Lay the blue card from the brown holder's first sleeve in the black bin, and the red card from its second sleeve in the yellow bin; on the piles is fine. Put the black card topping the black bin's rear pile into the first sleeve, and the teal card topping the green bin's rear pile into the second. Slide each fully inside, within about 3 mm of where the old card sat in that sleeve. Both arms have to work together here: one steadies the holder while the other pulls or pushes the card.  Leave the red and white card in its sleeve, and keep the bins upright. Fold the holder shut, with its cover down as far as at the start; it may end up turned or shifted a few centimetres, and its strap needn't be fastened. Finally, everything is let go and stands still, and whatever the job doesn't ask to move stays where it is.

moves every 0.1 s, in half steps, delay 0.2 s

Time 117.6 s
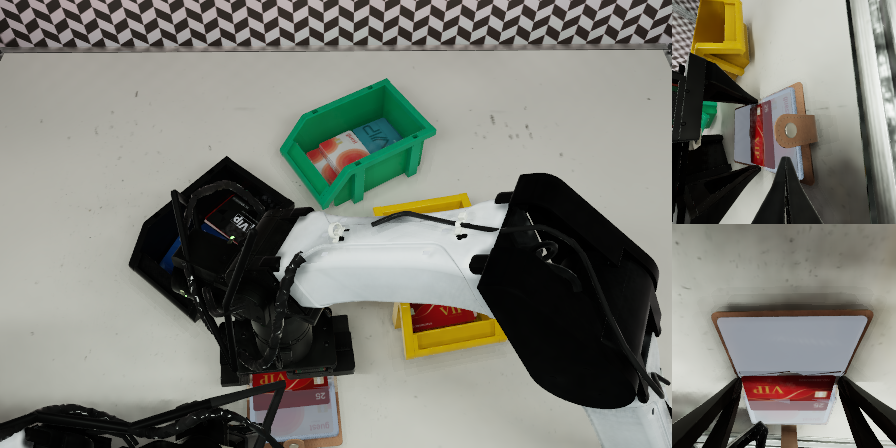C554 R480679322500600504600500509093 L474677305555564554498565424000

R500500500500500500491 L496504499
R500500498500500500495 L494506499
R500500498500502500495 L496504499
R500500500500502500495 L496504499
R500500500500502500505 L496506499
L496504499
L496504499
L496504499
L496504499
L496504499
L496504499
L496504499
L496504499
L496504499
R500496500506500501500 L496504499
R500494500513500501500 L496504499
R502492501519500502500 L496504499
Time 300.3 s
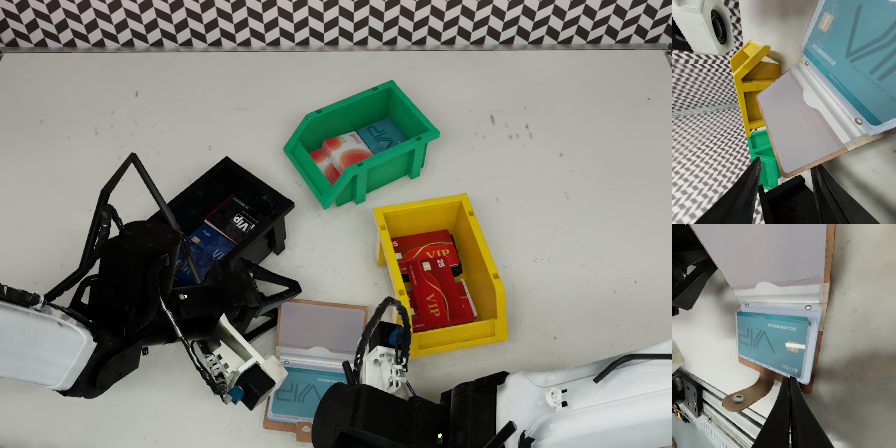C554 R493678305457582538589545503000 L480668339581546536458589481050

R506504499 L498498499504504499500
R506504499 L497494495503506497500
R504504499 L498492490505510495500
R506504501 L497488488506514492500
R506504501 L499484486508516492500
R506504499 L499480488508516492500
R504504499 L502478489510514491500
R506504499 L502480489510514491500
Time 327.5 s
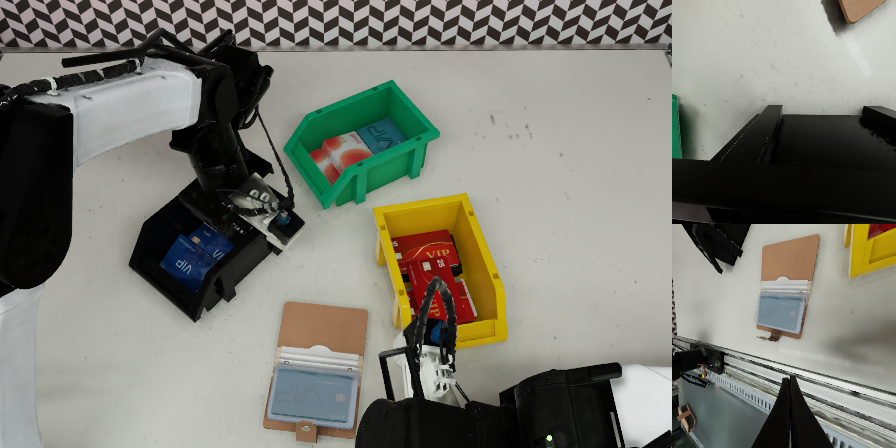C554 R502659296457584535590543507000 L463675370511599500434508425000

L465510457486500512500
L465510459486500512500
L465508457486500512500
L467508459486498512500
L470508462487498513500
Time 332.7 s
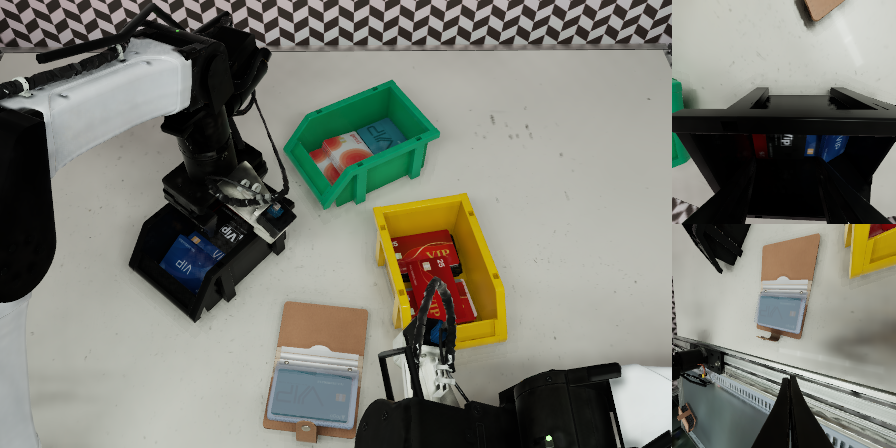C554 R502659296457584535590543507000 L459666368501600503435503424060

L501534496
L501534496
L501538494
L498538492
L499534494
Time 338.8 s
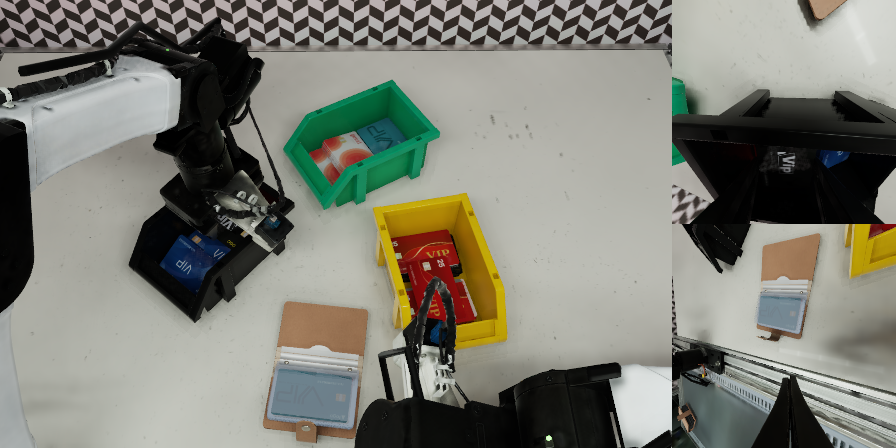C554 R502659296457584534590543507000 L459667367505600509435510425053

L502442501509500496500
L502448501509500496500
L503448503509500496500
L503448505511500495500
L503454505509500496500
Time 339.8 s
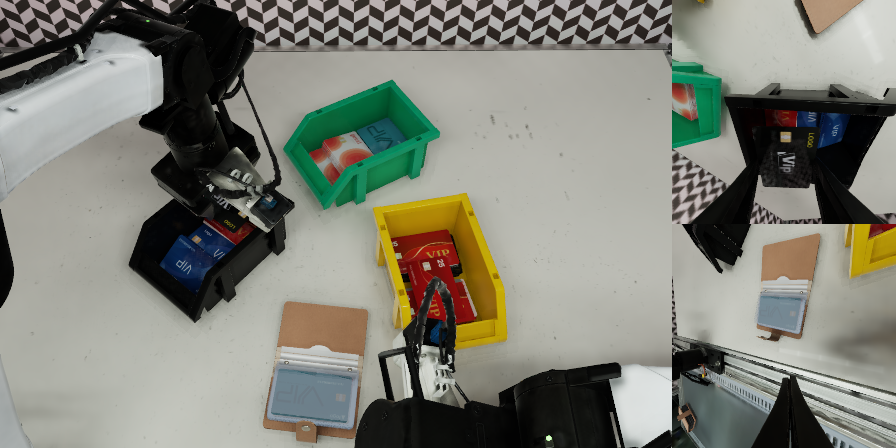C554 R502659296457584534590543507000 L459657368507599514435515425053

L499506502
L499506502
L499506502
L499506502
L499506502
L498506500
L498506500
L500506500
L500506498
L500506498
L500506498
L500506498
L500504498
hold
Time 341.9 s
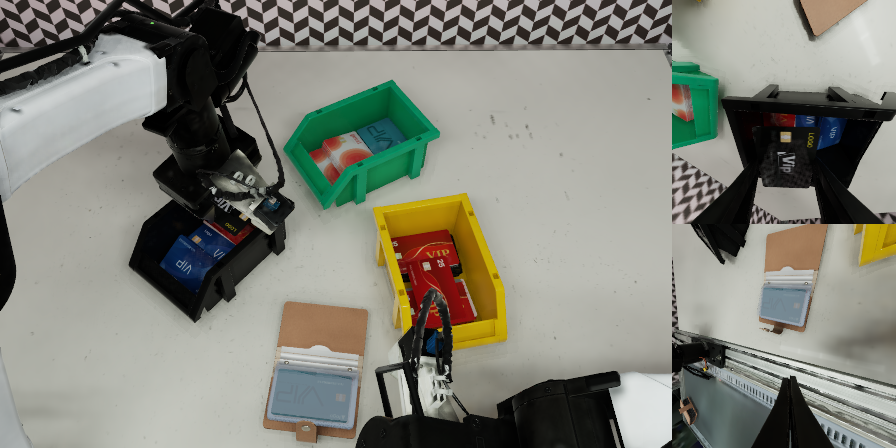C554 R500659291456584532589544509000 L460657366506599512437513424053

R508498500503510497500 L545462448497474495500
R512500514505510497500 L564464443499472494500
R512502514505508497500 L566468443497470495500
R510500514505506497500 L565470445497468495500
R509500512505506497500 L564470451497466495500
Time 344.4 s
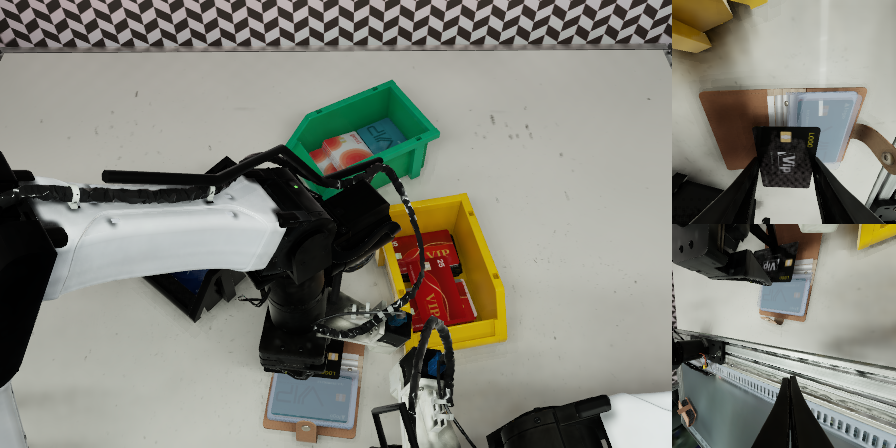C554 R500659288458584534590543507000 L484673325502600497486497401053

L512490499502500489500
L512488499502500491500
L513484501502500491500
L513482501500500492500
L511482502500500492500
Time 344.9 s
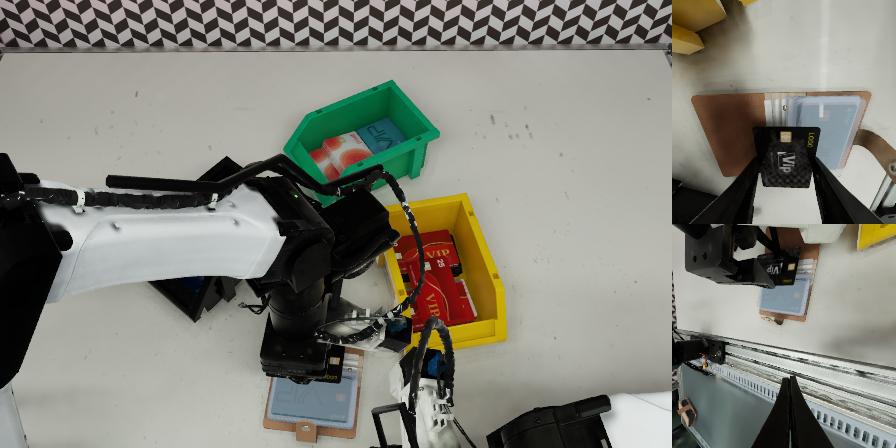C554 R500659288458584534590543507000 L484675324502600498486498401053

L511484502500500492500
L509484502502500493500
L507488502
L505492503
hold
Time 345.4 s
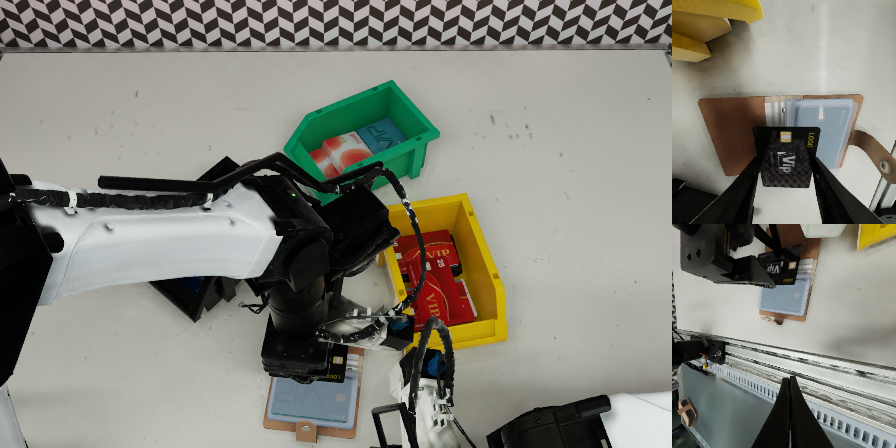C554 R500659288458584534590543507000 L485674324505600498486498401053

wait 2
L505506503500500502500
L509514502501500504500
L506514501
L506520501499500506500
L502528501500500510500
L502530501500498510500
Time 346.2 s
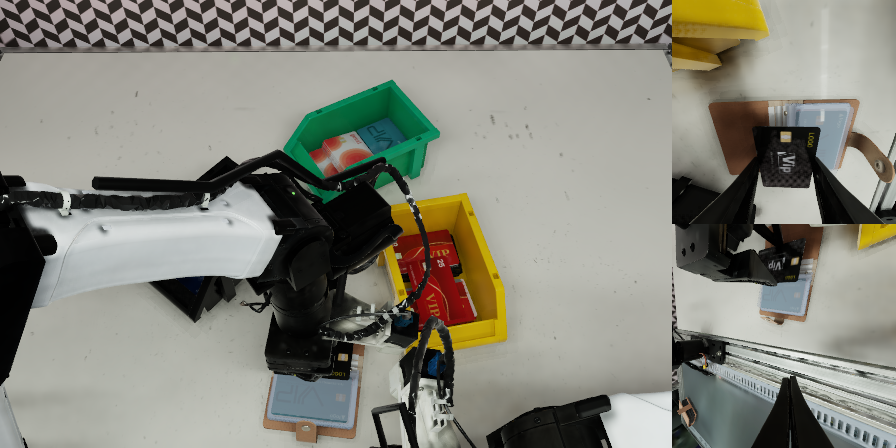C554 R500659288458584534590543507000 L487673324507600498486499401053

L500530502500500510500
L499526504502500508500
L498526507502500508500
L498526507502500508500
L495524505502500508500
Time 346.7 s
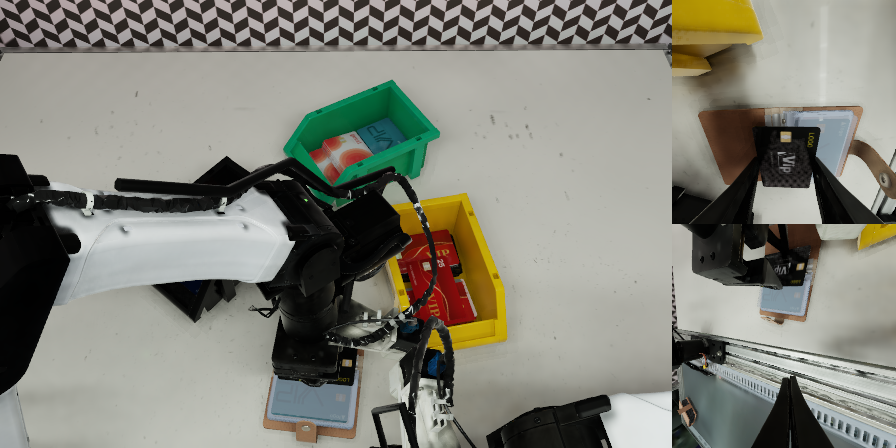C554 R500659288458584534590543507000 L488675323505600498486498401053

L493522504502500508500
L493518504502500508500
L493518504502500508500
L490518502502500508500
L492518502502500508500
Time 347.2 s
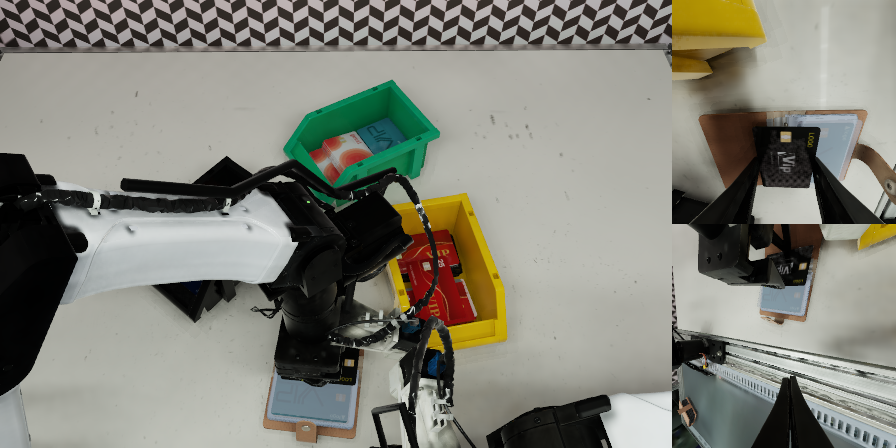C554 R500659288458584534590543507000 L489676324506600498486498401053

L492516502502500508500
L494514499
L494508499
L496506499
L496506499
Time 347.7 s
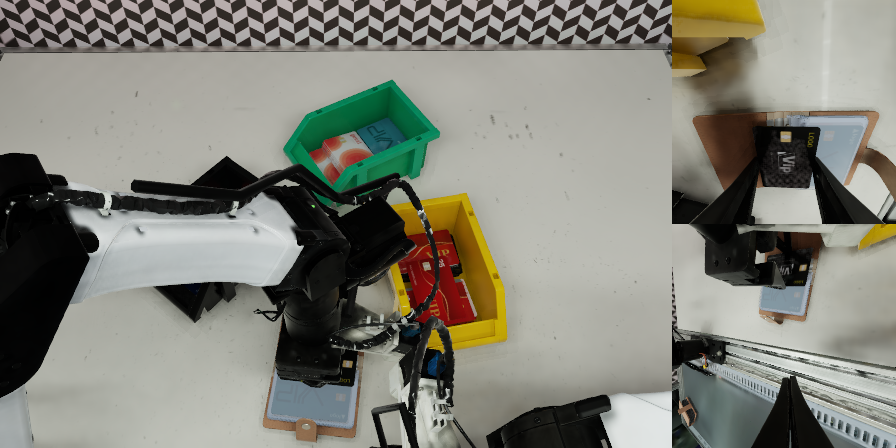C554 R500659288458584534590543507000 L488677324503600499486500401053

L496506499
L496506499
L496506499
L496506499498500500515
L496506499498500500515
L495502497498500500510
L498502490
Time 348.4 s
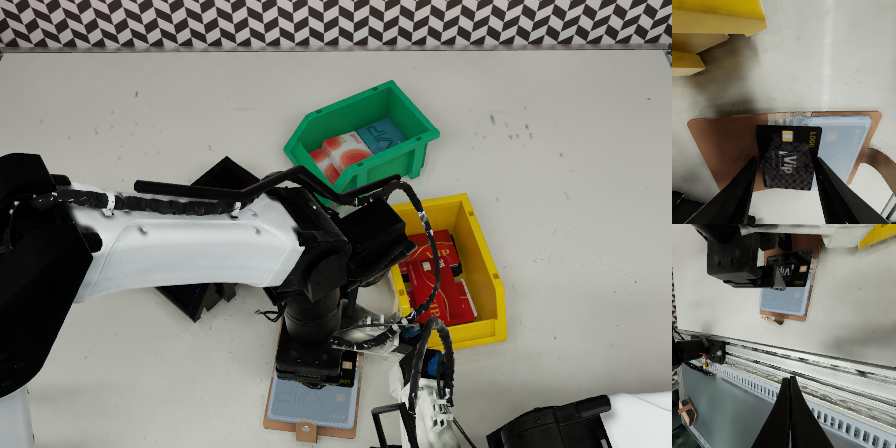C554 R500659288458584534590543507000 L488678325503600500487501401062

L498502490
L498502490
L498502490
L498502490
L500488492497500497500
L503472495500500492500
L507458496503500487500
L510444500506500482500
L510446498506500484500
L508456498503500487500
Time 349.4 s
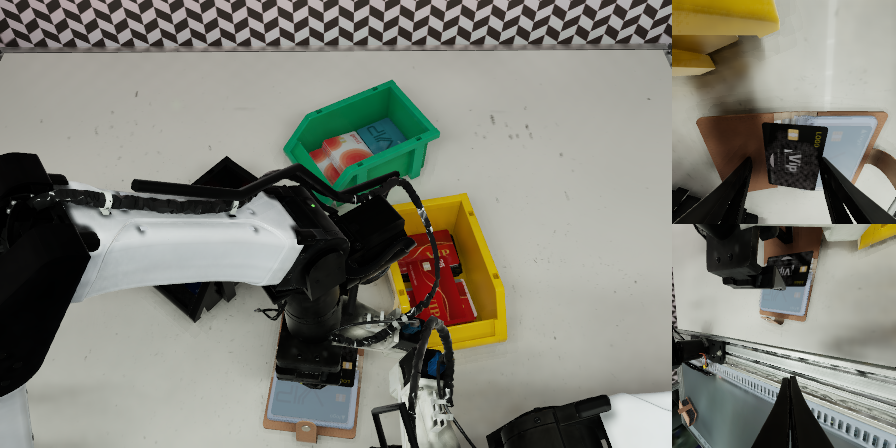C554 R500659288458584534590543507000 L488677326504600502487502401067

L505470495500500492500
L503476495500500492500
L503476495500500492500
L505476495500500492500
L503478495499500494500
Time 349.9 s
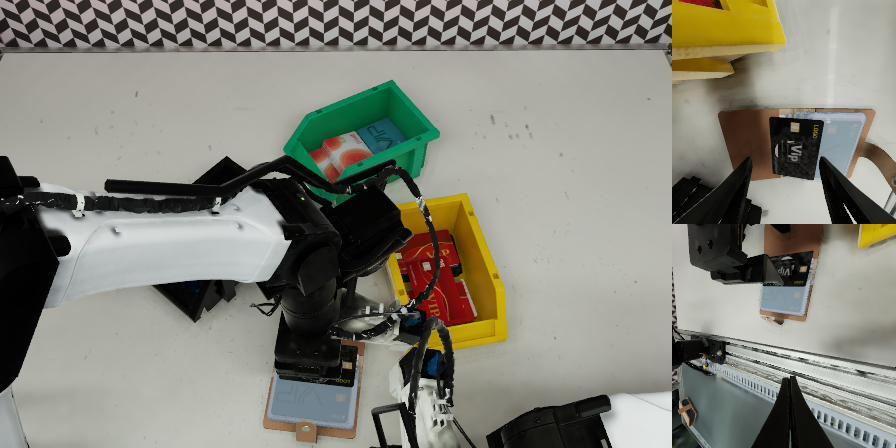C554 R500659288458584534590543507000 L489673326507600504487505401067

L502486493
L501494496
L501496498
L502496500
L502496501
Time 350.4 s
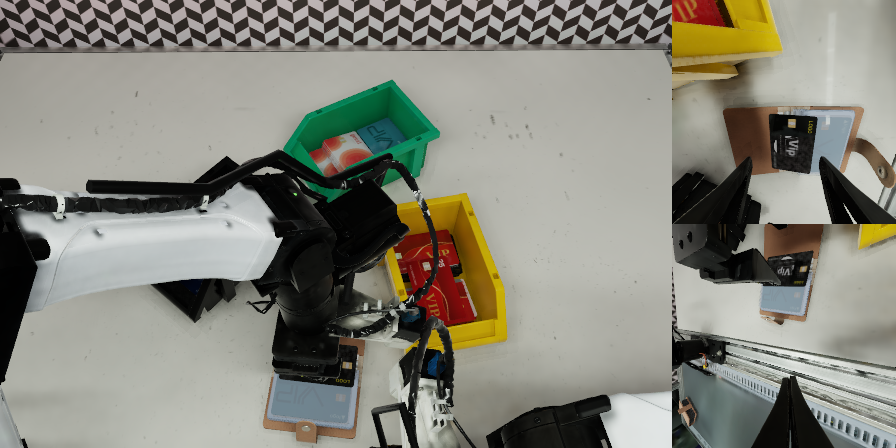C554 R500659288458584534590543507000 L489671325509600503487504401067

L503498503
L503498503
L503498503
L502498501
L503498503
L502498501
hold
L502498501
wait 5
L477498499504504499462
L454494499506506499462
L431494496506508499480
L423498498508510500500
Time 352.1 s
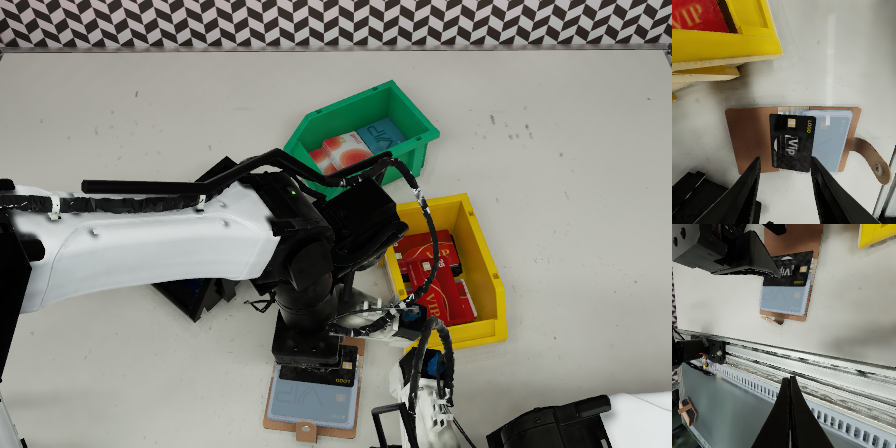C554 R500659288458584534590543507000 L489670325510599504487505401040

L434504500515512492470
L447508494523516484470
L459508493529518476489
L467506500533518474500
L475504508536516471500
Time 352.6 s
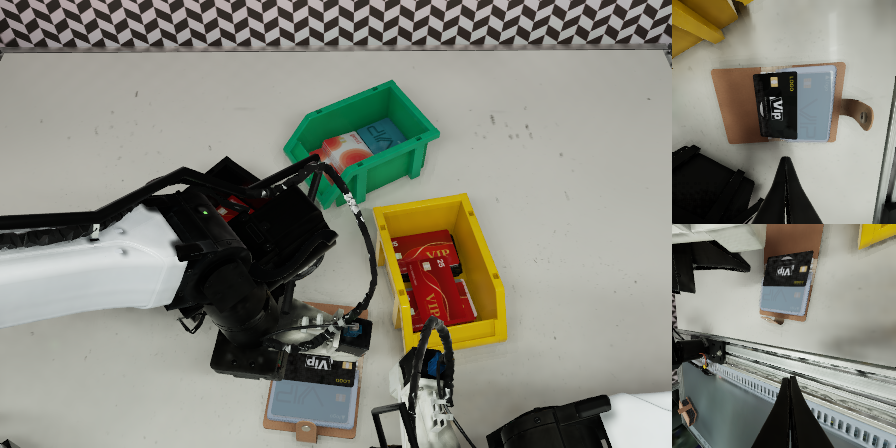C554 R500659288458584534590543507000 L476667321517598510482513402000

L475502508536516471500
R516496523494502493500 L492506502538516468500
R529492544488504484500 L511508495537516466500
R542488562485504479500 L526510490539518466500
R549486558482500476500 L532506488539518464500
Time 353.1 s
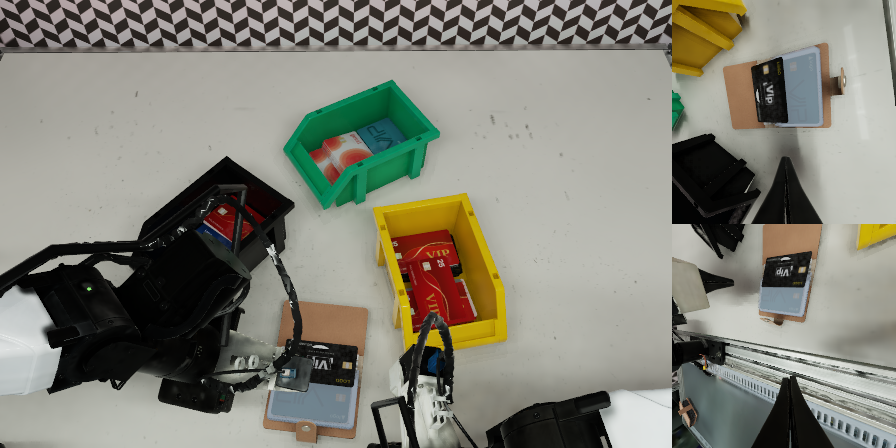C554 R501659290459585534591542504000 L469667318537589525478535409000

R528496555478496468500 L533500492541516463500
R505506554473494463500 L530496497539512464500
R491514541476492467500 L527492502534508471500
R490520542474492467500 L526496506524502480500
R490516546471494466500 L527500508518500488500
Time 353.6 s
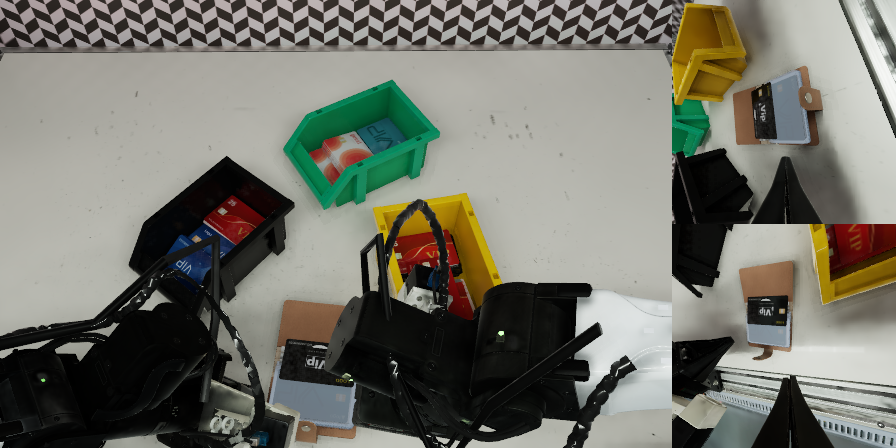C554 R503656307475593527595528490000 L472670312557574535477555420000

R489512540474496469500 L521506509512496491500
R485522539477496473540 L518514506509494494500
R486532528479496474540 L517522502507494496500
R491528514483494481540 L513516503505494495500
R490528517486496483540 L506506509506494492500
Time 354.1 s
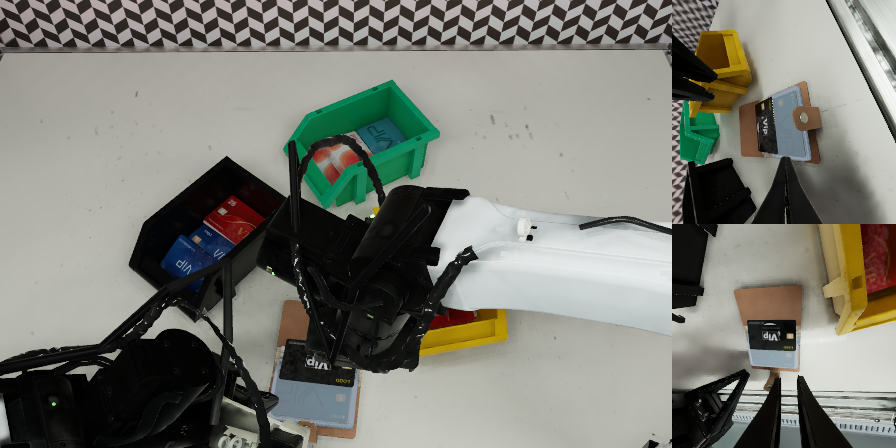C554 R496658319490598514598512486027 L476671310562569538477562425000

R494522516486498483540 L501500512506492492500
R484522520486500485529 L498502511505494495500
R495522512488498486513 L498504509503494497500
R506526499491498488505 L498504509503496497500
R508524492491498490500 L498504507
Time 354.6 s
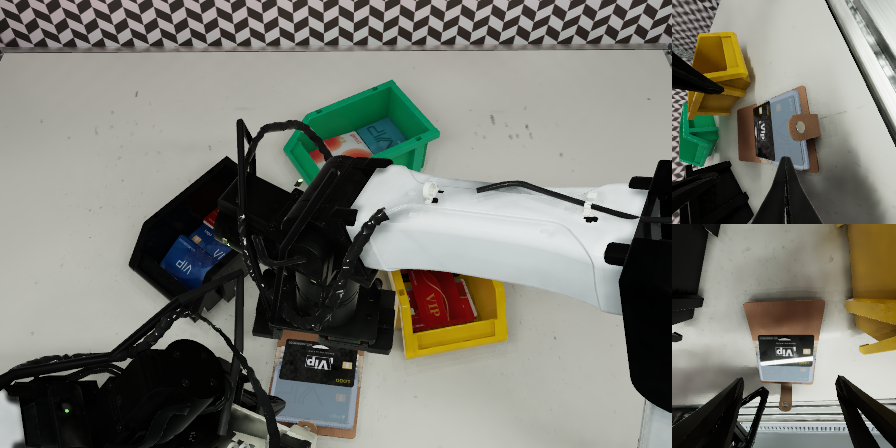C554 R489663326496600508599505486091 L478672310563568539478563425000

R504524493494498491500 L499504504
R504520493494498493500
R503520495494498493500
R501520498495498495500
R498522499495498495500
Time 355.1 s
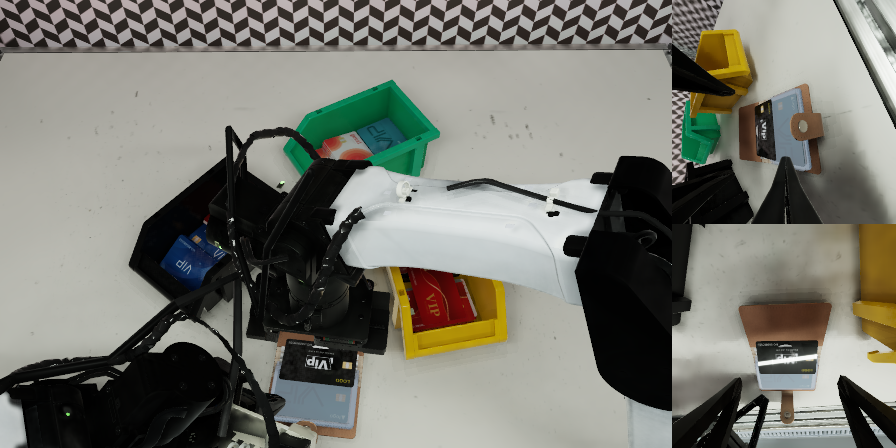C554 R489666326500600506599501486093 L478673311563566540480564426000

R497524497495498497500
R497520497
R501514496
R505512495
R507512494497498495500
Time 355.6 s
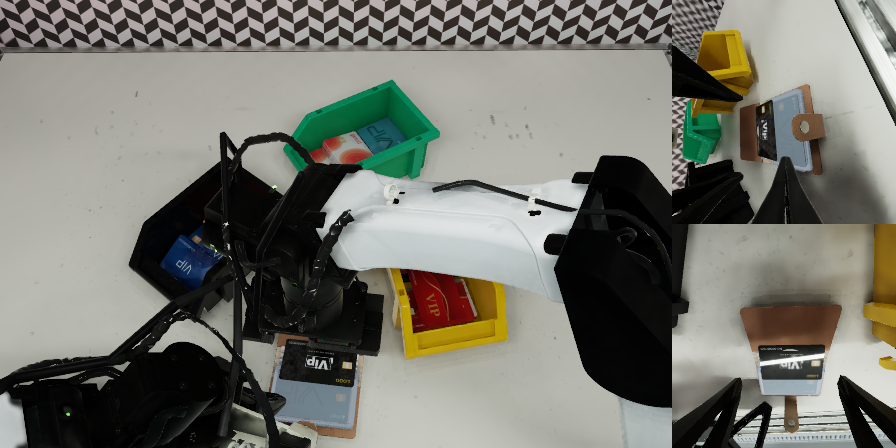C554 R487668327499600506599502486093 L478672311563566541481564426000

R508512492497498495500
R508512492497498495500
R509510494497498495500
R509508494497498495500
R507506494
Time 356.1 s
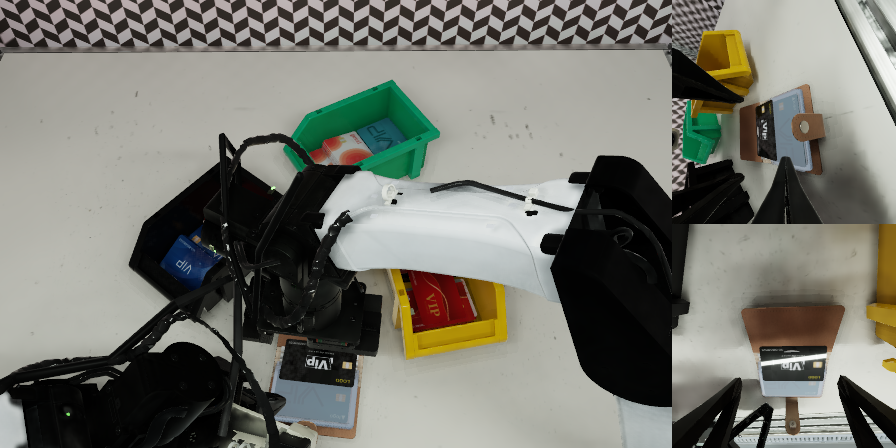C554 R487669327499600506599502486093 L478672311563566541481564426000

R507504496
R507502496
R505500497
R503500497
hold
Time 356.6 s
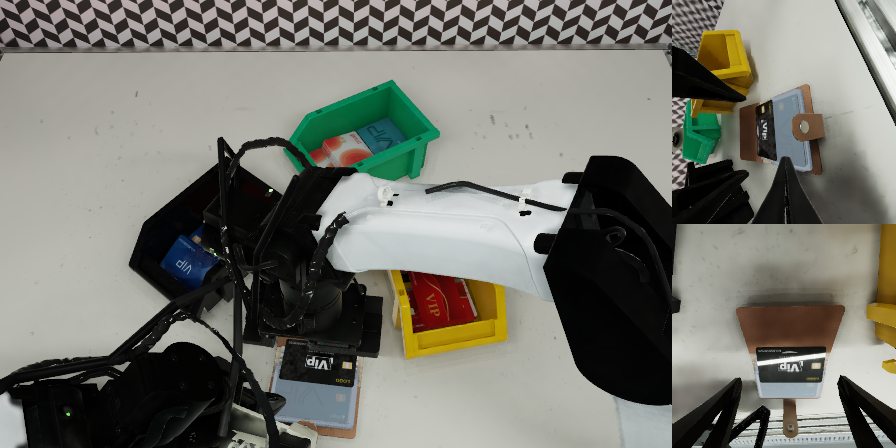C554 R487670326501600505599500487093 L478672311563566541481564426000

hold
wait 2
L500508500
L502514501
L502516501
L509506504503500495500
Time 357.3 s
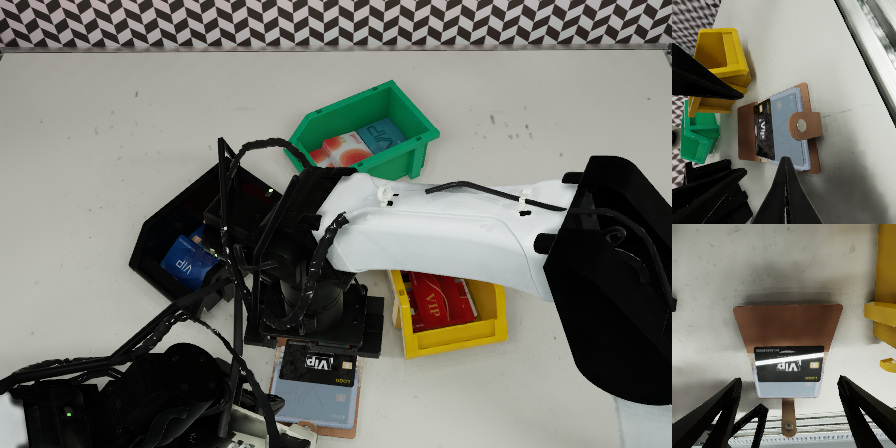C554 R488670326502600505599499487093 L477674311562567540479563425000

L512500505504500491500
L509506504502500493500
L504512501
L502512500
L497512497
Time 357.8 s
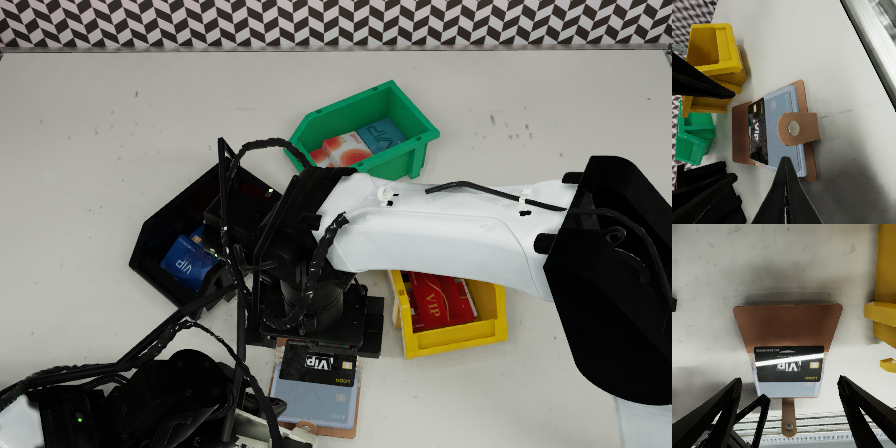C554 R488670326502600505599499487093 L478676311563566541481565426000

L493512496
L493512496
L492512494
L492512494
L493512496
L493512496
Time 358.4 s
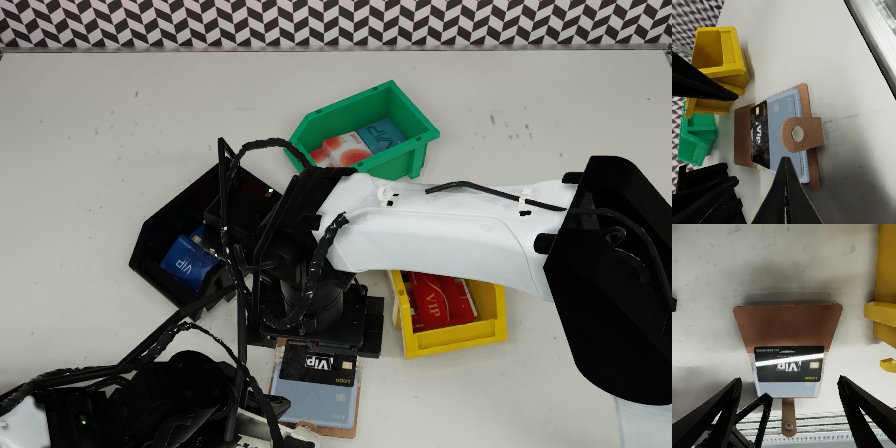C554 R488670326502600505599499487093 L479676312564564542482566427000

L493512496
L493512496497500505500
R500510500492500502500 L493512496497500505500
R502518500484500502500 L493512496497500505500
R500518500486500501500 L493512496497500505500
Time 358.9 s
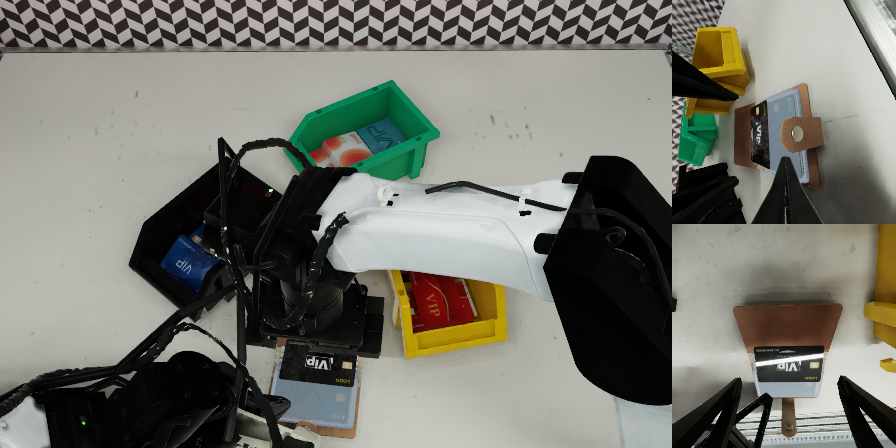C554 R488670326501600504599499487093 L479676312565564542482566427000

R500522500484500502500 L493512496497500505500
R498516499484498504500 L493512496497500505500
R496514499483498504500 L493512496497500505500
R496514499488498503500 L493512496498500507500
R494512499492498502500 L493512496498500507500
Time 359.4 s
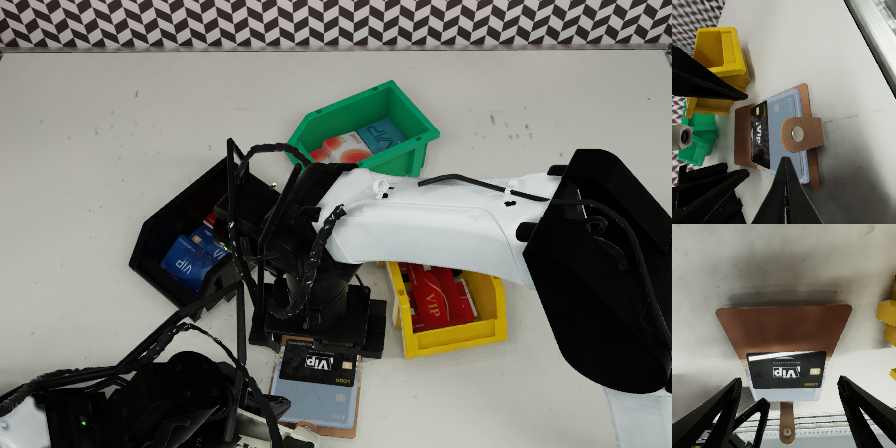C554 R489673326501600495599499486093 L479676312565564542482566427000

R492510500 L491512496498500507500
R492510502 L491512498498500507500
R491510504 L491512498498500507500
R493508504 L491512496498500507500
R493506504 L493512496498500507500
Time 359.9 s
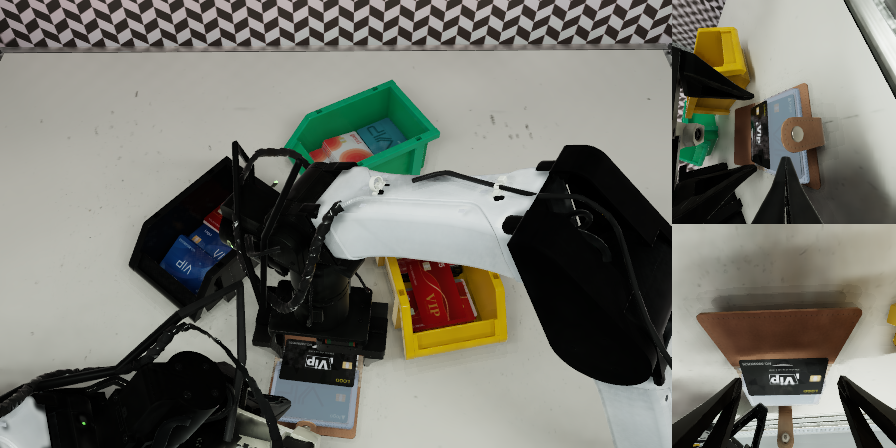C554 R489676326501600490599498486093 L479676312565564542482566427000

R492504502 L493512496498500507500
R492504502 L491512496498500507500
R494504501 L491512498498500507500
R495504503 L491512498498500507500
R497502503 L491512496498500507500
L493512496498500507500
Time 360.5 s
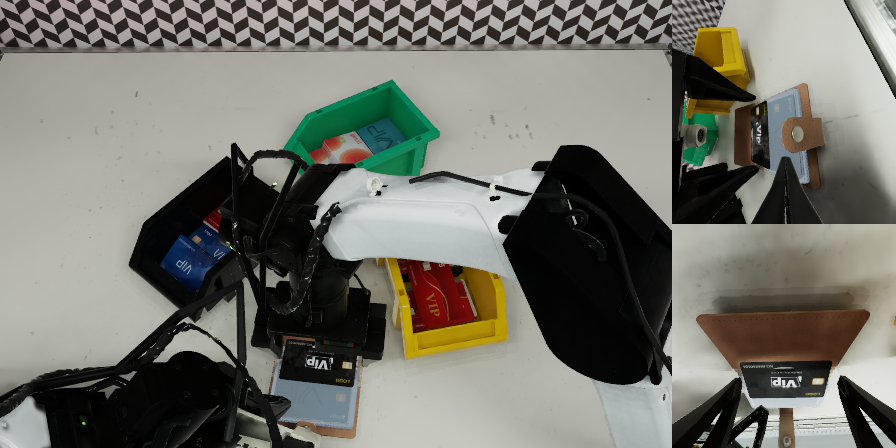C554 R489676326500600490599498486093 L479676312565564542482566427000

L493512496498500507500
L491512496498500507500
L491512498498500507500
R498500500 L491512498498500507500
R498504500 L491512496498500507500
R498506500 L493512496498500507500
R499508502 L493512496498500507500
R500506500 L491512496498500507500
R500504500 L491512498498500507500
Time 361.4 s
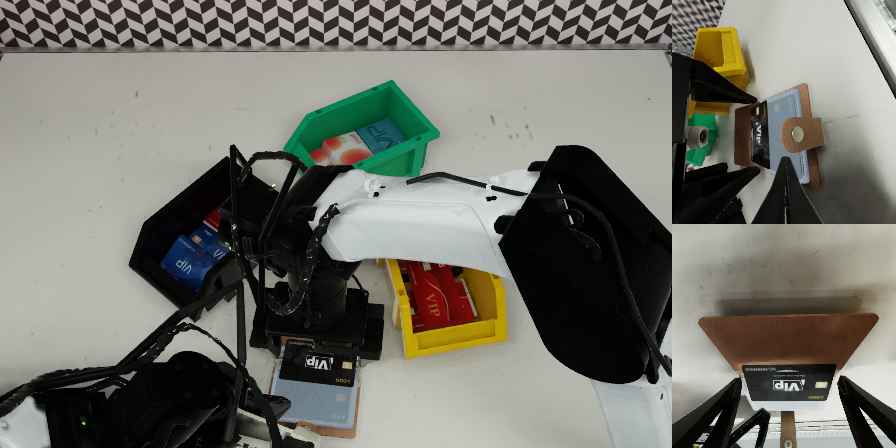C554 R488677326500600491599499487093 L479676312565564542482566427000

L491512498498500507500
L491512496498500507500
L493512496498500507500
L493512496498500507500
L491512496498500507500
L491512498498500507500
L491512498498500507500
R502502500 L491512496498500507500
R504504499 L493512496498500507500
R504504499 L493512496498500507500
R502502500500500500485 L491512496498500507500
R500500500500500500485 L491512498498500507500
R500500500500500500491 L491512498498500507500
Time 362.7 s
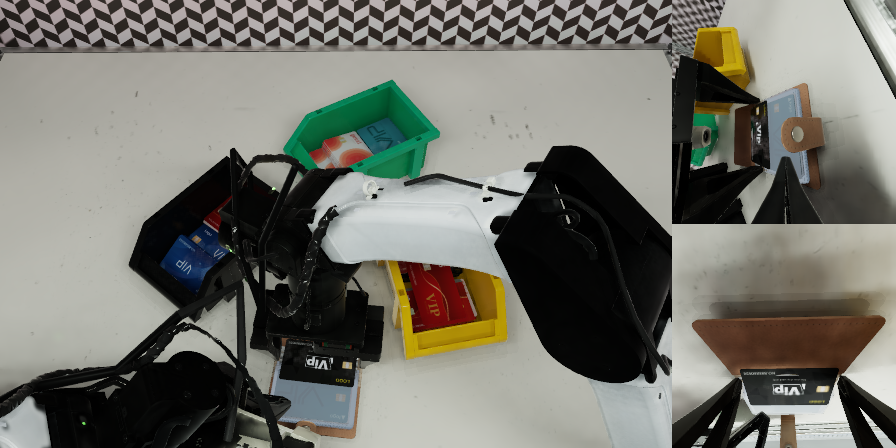C554 R488678326500600490599499487091 L479676312565564542482566427000

R500500500500500500495 L491512496498500507500
R500500500500500500495 L493512496498500507500
R500500500500500500495 L493512496498500507500
R500500500500500500505 L491512496498500507500
L491512498498500507500
L491512498498500507500
L491512496498500507500
L493512496498500507500
L493512496498500507500
L491512496498500507500
L491512498498500507500
L491512498498500507500
L491512496498500507500
L493512496498500507500
L493512496498500507500
L491512496498500507500
R498494500502500501500 L491512498498500507500
R498488500503500503500 L491512498498500507500
R497482503503500505500 L491512496498500507500
R495476505504500507500 L493512496498500507500
R498476509511498503500 L493512496498500507500
R498476511517498502500 L491512496498500507500
R502476516523498501500 L491512498498500507500
R505474521526496498500 L491512498498500507500
R506474523528496497500 L491512496498500507500
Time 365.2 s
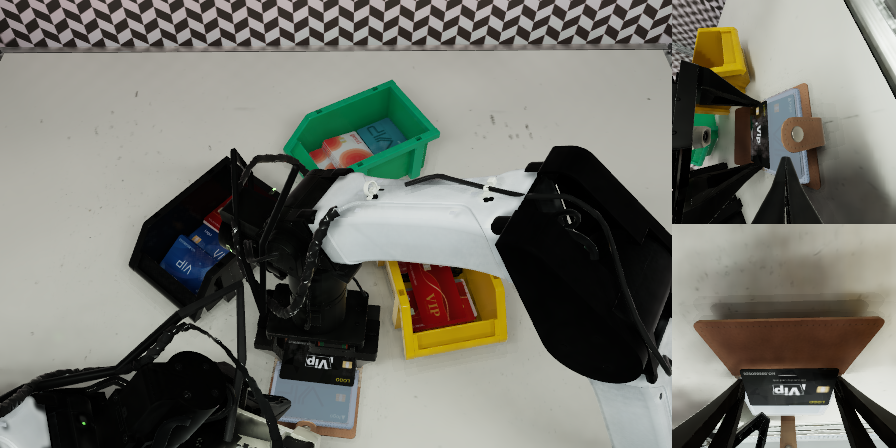C554 R488678326500600492599499487085 L479676312565564542482566427000

R506476523530496495500 L493512496498500507500
R506476523530498497500 L493512496498500507500
R506478523530498497500 L491512496498500507500
R508478525528498497500 L491512498498500507500
R509480527528498497500 L491512498498500507500
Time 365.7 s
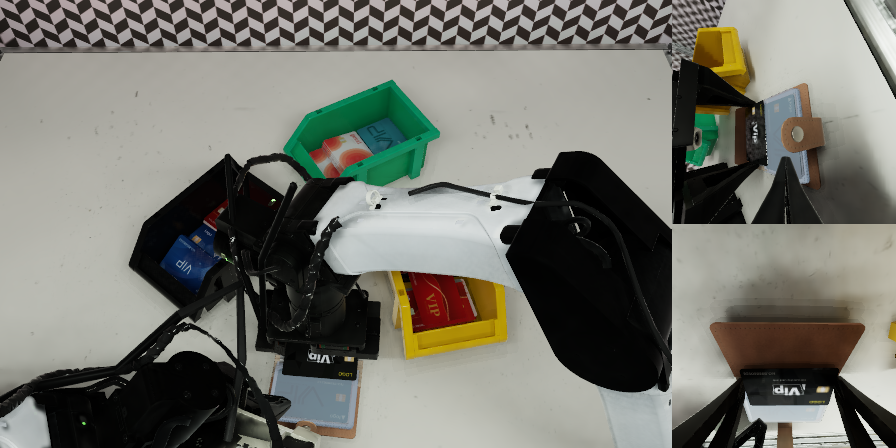C554 R489677328502600502599498490085 L479676312565564542482566427000

R509480529528498497500 L491512496498500507500
R509482529528498497500 L493512496498500507500
R511482528530498497500 L493512496498500507500
R511482528530498497500 L491512498498500507500
R510482522524498498500 L491510498
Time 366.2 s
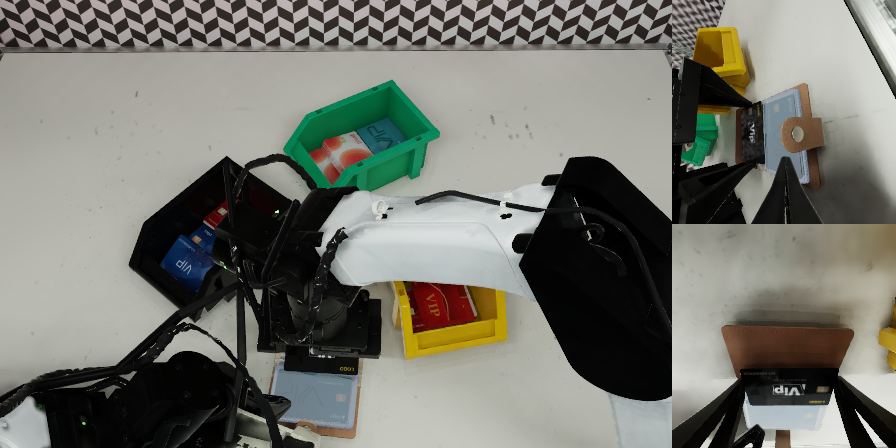C554 R489677330502599512600499492085 L479676312565564542482566427000

R500476518519498502500 L491510496
R496474517515500503500 L493512496498500507500
R497474515515500503500 L493510496
R497474515513500503500 L493508498
R497474515513500503500 L493508498
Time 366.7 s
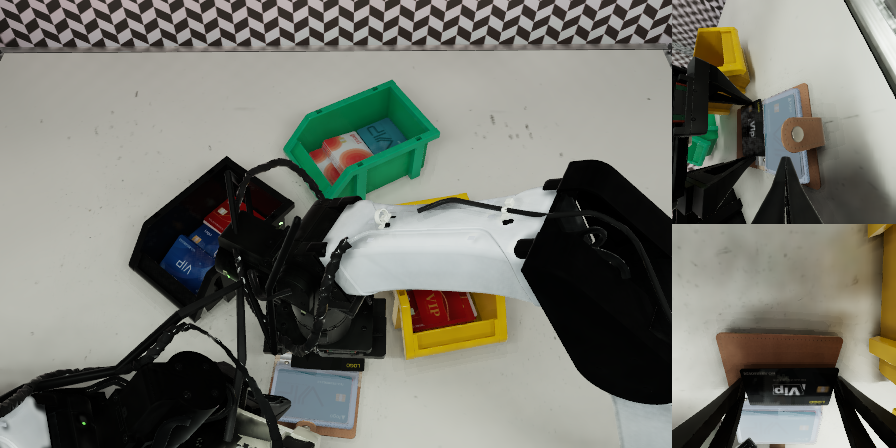C554 R491678331504598517600497493085 L479676312565564542483566427000

R497476511511500503500 L493508498
R495480505507500502500 L493508498
R496490501 L493508498
L493510498
L493508498
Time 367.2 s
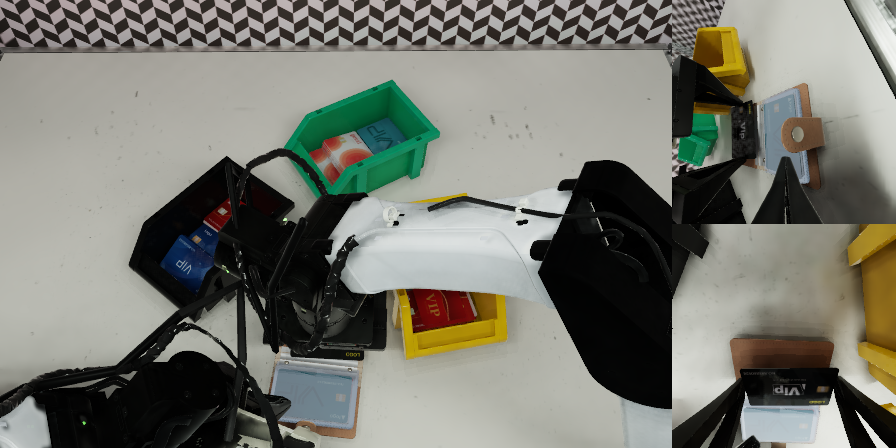C554 R491675333504597524600498493085 L479676312565564542482566427000

L493508498
R495504495 L493508498
R492508492499500502500 L493508498
R492510494 L493508498
R495512495 L493508498
R497512497 L493508498
R499512496 L493508498
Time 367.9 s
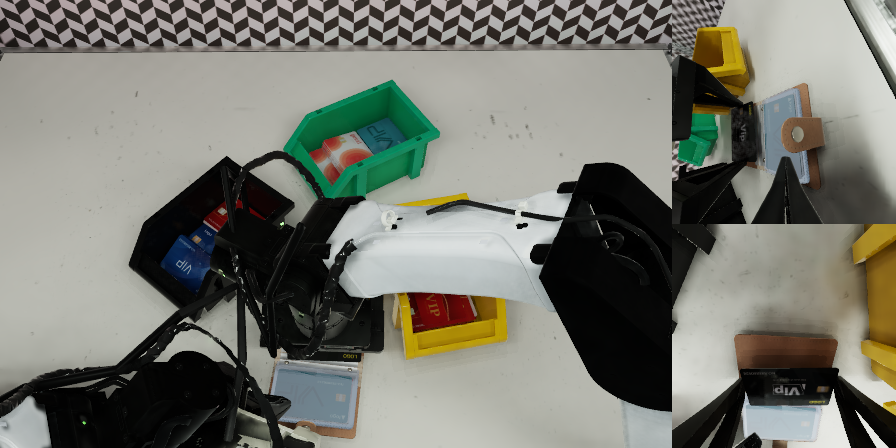C554 R490675333503597524600499494085 L479676312564564542482566427000

R501512496 L493508498
R501512496 L493508498
R501512496 L493508498
R501510496 L493508498
R499508496 L493508498
